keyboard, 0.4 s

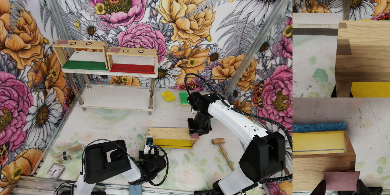R 276 650 376, 5 100 -3, 100 -5 -4, 44. L 38 738 373, 0 19 98, 100 1 0, 7. Camera 790, 3 72 69, 100 -4 0

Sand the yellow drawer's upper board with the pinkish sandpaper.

R> w1 x11 L> x7
